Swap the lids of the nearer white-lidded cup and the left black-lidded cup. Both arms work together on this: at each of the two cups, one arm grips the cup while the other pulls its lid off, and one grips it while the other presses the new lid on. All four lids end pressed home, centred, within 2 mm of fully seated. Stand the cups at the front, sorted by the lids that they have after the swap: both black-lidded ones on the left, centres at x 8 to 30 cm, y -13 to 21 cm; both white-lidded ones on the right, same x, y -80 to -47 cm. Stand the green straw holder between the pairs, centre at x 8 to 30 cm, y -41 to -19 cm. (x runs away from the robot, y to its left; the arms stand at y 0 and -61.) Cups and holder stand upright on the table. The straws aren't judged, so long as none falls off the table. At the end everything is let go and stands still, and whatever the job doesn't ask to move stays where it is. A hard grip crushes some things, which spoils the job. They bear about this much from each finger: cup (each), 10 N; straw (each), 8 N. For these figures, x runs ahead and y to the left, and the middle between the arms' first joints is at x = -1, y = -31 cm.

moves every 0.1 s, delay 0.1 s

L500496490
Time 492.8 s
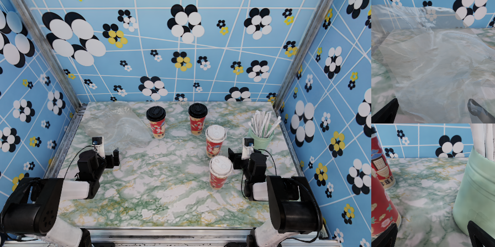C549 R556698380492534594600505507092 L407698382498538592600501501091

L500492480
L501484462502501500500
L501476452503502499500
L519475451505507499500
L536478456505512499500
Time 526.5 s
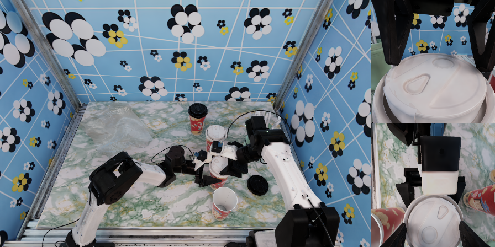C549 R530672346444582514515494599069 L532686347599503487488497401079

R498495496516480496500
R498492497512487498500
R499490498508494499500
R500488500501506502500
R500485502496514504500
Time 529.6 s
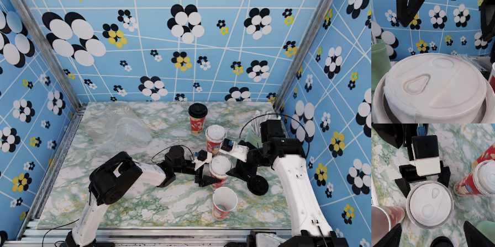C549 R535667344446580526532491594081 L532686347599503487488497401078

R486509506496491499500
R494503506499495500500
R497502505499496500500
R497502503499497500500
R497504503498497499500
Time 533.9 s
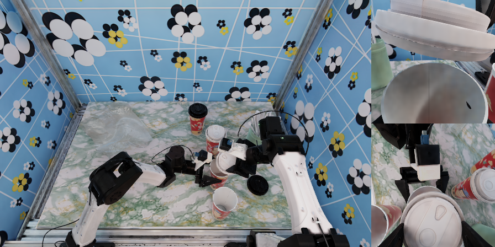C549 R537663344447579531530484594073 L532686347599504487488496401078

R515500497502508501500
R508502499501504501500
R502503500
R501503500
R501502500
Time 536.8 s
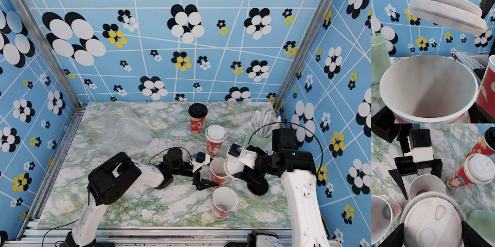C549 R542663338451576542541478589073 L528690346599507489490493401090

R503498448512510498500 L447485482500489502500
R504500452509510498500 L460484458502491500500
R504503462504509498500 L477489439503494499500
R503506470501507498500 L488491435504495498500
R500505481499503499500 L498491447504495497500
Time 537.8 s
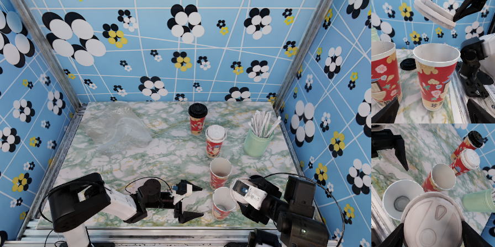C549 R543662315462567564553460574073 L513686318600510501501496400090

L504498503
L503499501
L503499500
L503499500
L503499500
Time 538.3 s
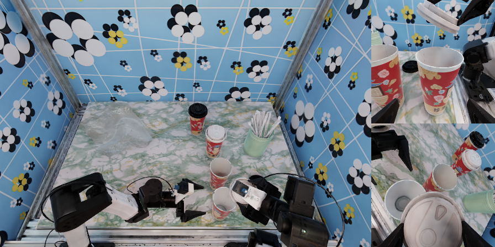C549 R543662315461567563552460575073 L513686319600509502503496400090

R502501501 L502500500
hold
hold
hold
hold
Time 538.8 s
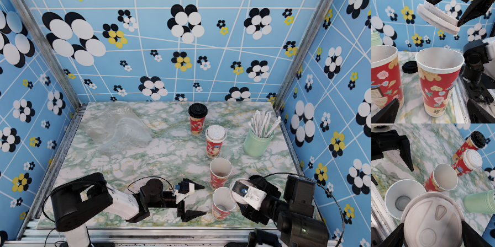C549 R543662315461568562552460576073 L514686319600509502503496400090

hold
hold
hold
hold
L513500498500502499500
L526500496501504498500
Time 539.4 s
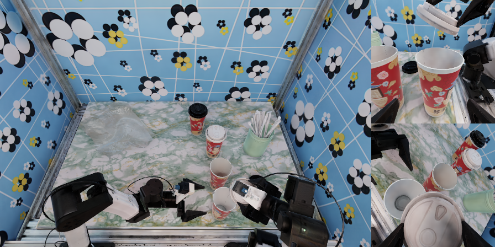C549 R543662315462568563552460575073 L514686319600509502503496400090

L539500494501506496500
L543499493502506496500
L537499495502505496500
L530498496501504497500
L516499498
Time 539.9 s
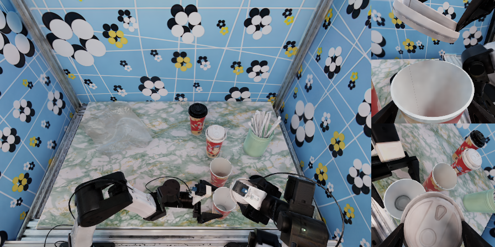C549 R543662315462568563552460575073 L531686317600504494494499400090

L507500499
L500502500
L500502500
L500502500
L500502500
L500502500
L500502500
L500502500
L500502500
L500502501
L500502501
hold
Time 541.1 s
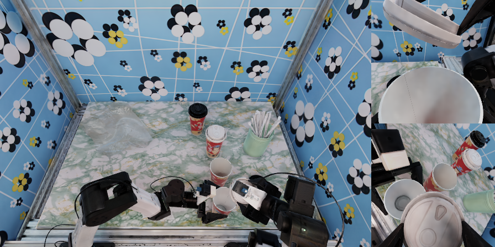C549 R543662315461568563552460575073 L533686316600503493493499400090

hold
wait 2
L500500501500500500495
L499500501500500500495
L499500500500500500494
L500500500500500500494
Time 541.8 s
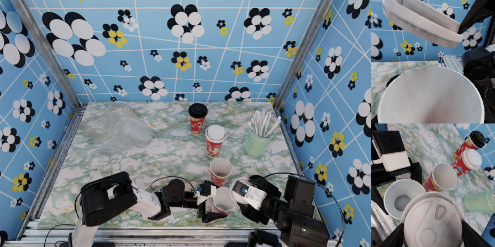C549 R543662315461568563552460575073 L533686316600503493493498400085

L500500500500500500494
L499500500500500500494
hold
hold
hold
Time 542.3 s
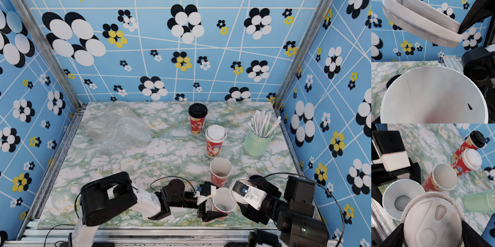C549 R543662315461568563552460575073 L533686316600503493493498400079

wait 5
R492503500496494501500
R485507500492487502500
R480510500488482502500
R482512503486483501500
R481512502486483500500
R481511502487483499500
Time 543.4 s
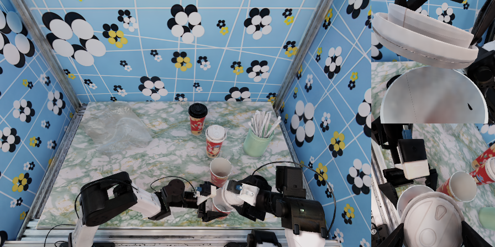C549 R537666315448574542536474590073 L533686316600503493493498400079

R484509502490486499500
R488507503492489498500
R494501503497494498500
R497497502501497499500
R500495502504499499500
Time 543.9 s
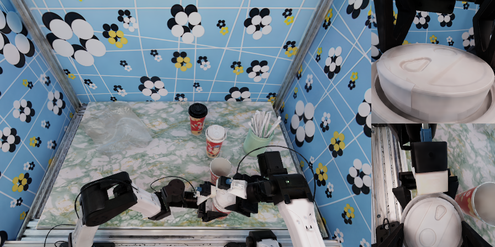C549 R531671315443580519520491598073 L533686316600503493493498400079

R500495501504499499500
R500495501504499499500
R500495501504499499500
R501495501504500499500
R501497501
hold
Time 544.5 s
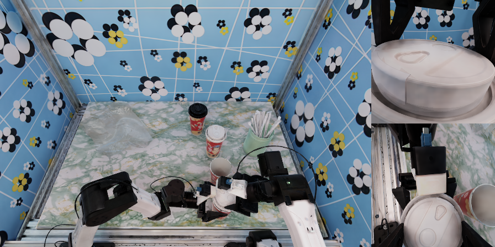C549 R531669315443579522520487597073 L533686316600503493493498400079

hold
hold
hold
hold
hold
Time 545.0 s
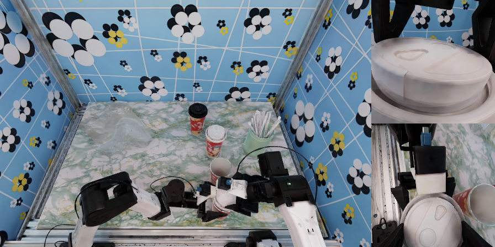C549 R531669315443579522519487597073 L533686316600503493493498400079

R499503500497499500500
R498505500496499500500
R498508500494499500500
R499510499493499500500
R499511499493500499500
R500513498492500499500
R501515496491500499500
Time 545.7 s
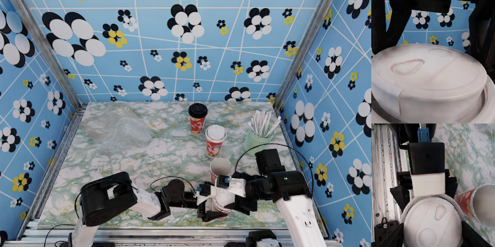C549 R531671316443581518518491598073 L533686316600503493493498400079

R502518495490501498500
R504520493490501497500
R505521492490501496500
R506520493491501496500
R506519493492501496500
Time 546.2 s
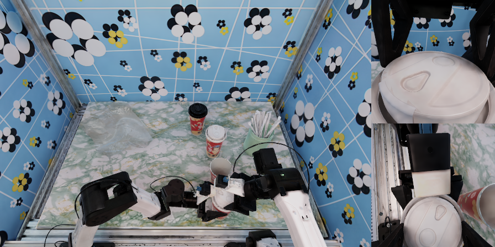C549 R530673316444581513517496598073 L533686317600503494494497400079

R506519493492501496514
R506519493492501496506
R506518493492501496500
R506518492491501496495
R506516492492501496500
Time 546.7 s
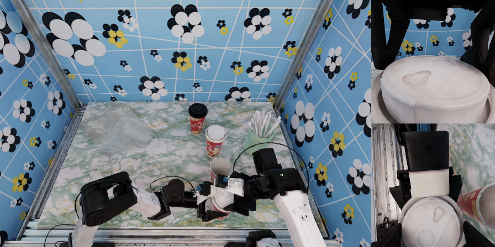C549 R530674316444582514518496598079 L533686317600503494494498400079

R505514492492501496500
R504512492493501497500
R507518490488505495500
R510524488483510494500
R510525487488501492500
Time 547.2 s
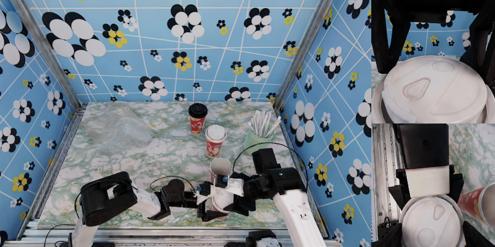C549 R530674316444582513519498598078 L532686317600503494494498400079

R511526486494491491500
R511526486492494491500
R511525487488501492500
R505511493493502497500
R499497499499501501500
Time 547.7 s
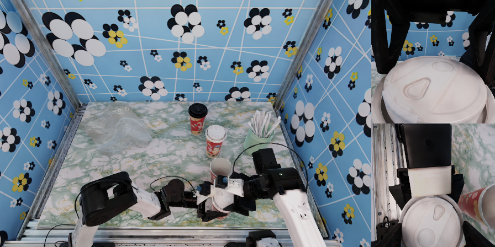C549 R530674316444582513517496599078 L532686317600503494494498400079

R499489498504501501500
R500481499509501502500
R500471500515501502500
R500462501519501502500
R498467501516500503500 L501500502
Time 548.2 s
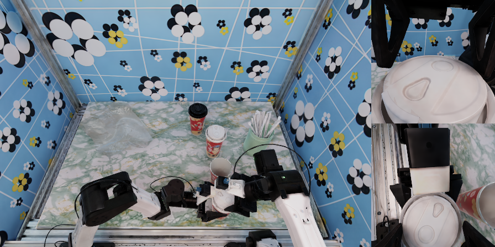C549 R531672315444581518517491598078 L532686316600503492493499400079

R498477501509500503500 L501501502
R497488501503500503500 L501500502
R497491501502500503500
R497490501503500503500
R497489501503500503500
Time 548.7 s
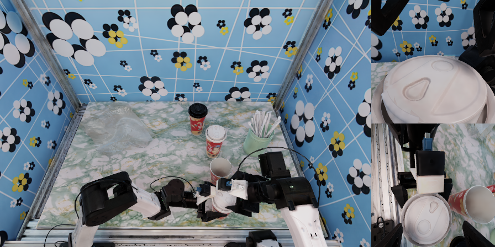C549 R531667315444579525518482597078 L532686316600503492492499400079

R497489500503499503500
R497491500502499503500
R497495499
R498498499
hold
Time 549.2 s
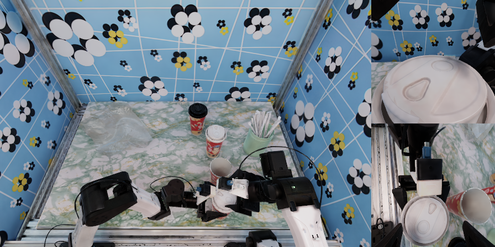C549 R531665316442577527518480596078 L532686316600503493493499400079

hold
hold
hold
R508493504504503500500 L500500500500500500512
R515485509508506500500 L500500500501500500512
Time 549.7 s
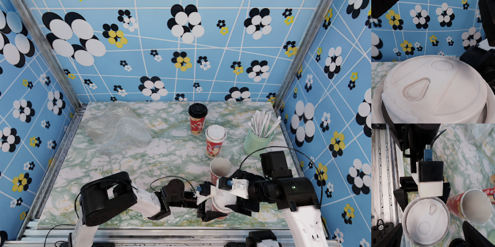C549 R531664316442577527519480596078 L533686317600504493493498400083

R533486519507514501500 L500499499501500499508
R546492526505517501500 L500495499
R556503530501521502500 L488494501501499498500
R557510532500520503500 L475495501501497499500
R551520529501520502513 L454495503500494501500
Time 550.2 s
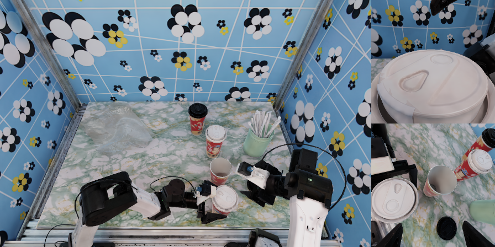C549 R548661326453574548547475585078 L531688316600507494494496400090

R547528529503522501513 L440489507500492501500
R542545527503524501508 L445483529501492501500
R541555527503528502500 L457483547501494502500
R538560525503530501500 L479491559500499505500
R537560524504530499500 L494500558499505508500
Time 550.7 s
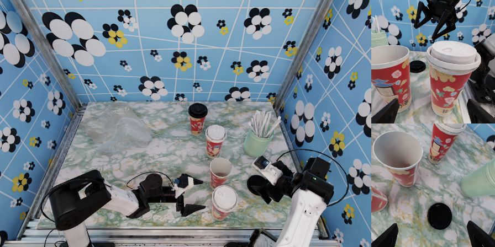C549 R564677334465572559571479567090 L512685327599511506507495400090

R535553523504528498500 L505501548499509508500
R534546522504526497500 L506509539498510509500
R531534520505522496500 L502518525496509510500
R526527518504519496500 L501519518496508509500
R519515513504513496500 L500515507497506506500
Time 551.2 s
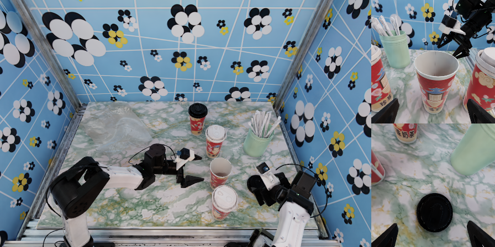C549 R572697339483571568588479543090 L513682349598517504505496400090

R514507510503509497500 L500512501498505504500
R510504506501506497500 L499510497498504502500
R506506503500504498500 L499507498499504501500
R504507501499503499500 L500505499500503500500
R503507500 L500505500
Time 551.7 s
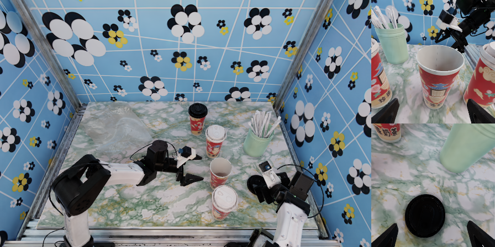C549 R576699342490569571590476536090 L513684350598521501502494400090

R502507500 L500504501
R501505500
R501502500 L500498501
L500497500
hold
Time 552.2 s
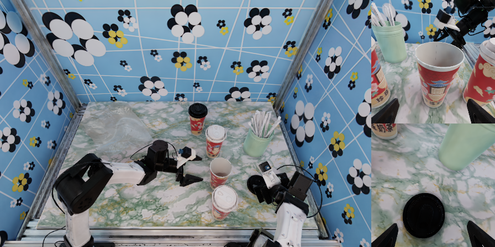C549 R576700342492570571591476534091 L513686350598521498500493400090

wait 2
R498509505495497503495 L513499498501502499500
R497518510490495507495 L526499496502505498500
R497523512487494509494 L540499493503507497500
R499520514488495508495 L547501488503509497500
R501509512493496504500 L542501487502508498500
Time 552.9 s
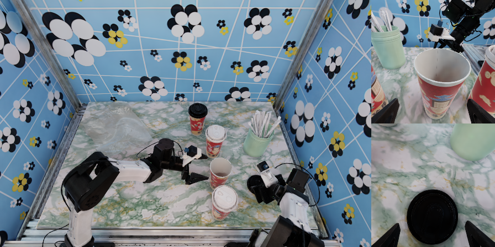C549 R575709342482579559592492539084 L520685350598519495495496400090

R502503511497496502500 L534500490502507498500
R502502508498498501500 L519501494501504499500
R502502506498498501500 L509503495
R501502505498498501500 L503506495
R502502505498498501500 L502506495
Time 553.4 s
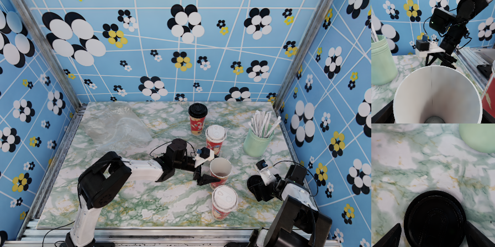C549 R574714344477582552591500541082 L530684349598516489489499401090

R502500505 L502506495
R502497505 L502506495
R500497503 L502505495
R500497502 L501505496
R500498502 L500503498
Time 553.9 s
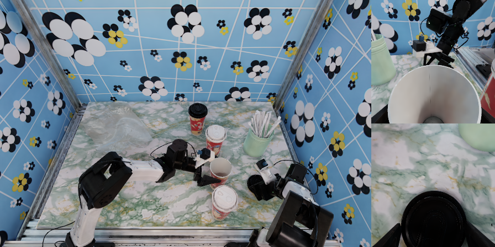C549 R575714345476582551591501541082 L531685348598516488488499401090

R500497502 L500503500
R499498501 L499502500
R499498500
hold
hold
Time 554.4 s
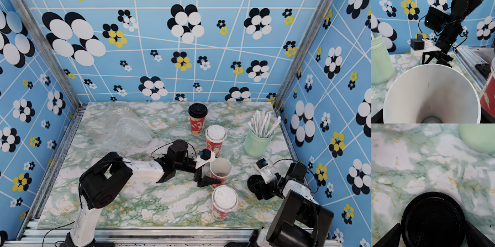C549 R575714345475583551591501542082 L531685347598517488488498401090

hold
hold
hold
R500499501500500500495 L500500500500499500495
R500499501500500500495 L500500500500499500495
R500499501500500500494 L500500500500499500494
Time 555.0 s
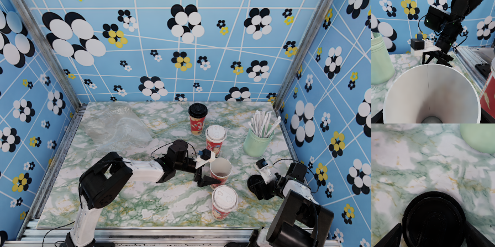C549 R575714345475583551590501543079 L531685347598517488488498401087

R500500500500500500494 L500501500500500500494
R500501500500500500494 L500500500500500500494
R500501500500500500495 L500500501500499500494
hold
hold
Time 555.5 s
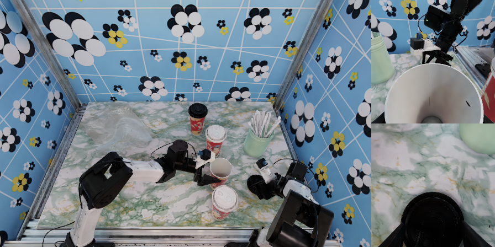C549 R575714345475583551590501543072 L531685347598517488488498401079

hold
R500501500500500500507
R499487500505500497500
R500474501511499494500
R495452500514495492500
R490439497513490492500
R482431495506483496500
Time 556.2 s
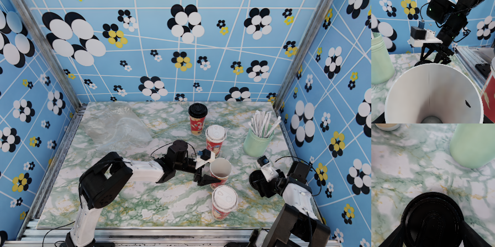C549 R575702346481577560588487545072 L531685347598517488488498401079

R478424495502477498500
R467427491498473500500
R457434485495470502500
R443452480492469503500
R435464478491469504500
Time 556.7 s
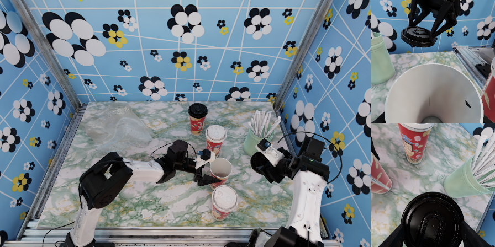C549 R569672350470575559571477566072 L531685347598517488488498401079

R435482477492474503500
R442492480493480503500
R457499485494487502500
R468498490497492501500
R485498494
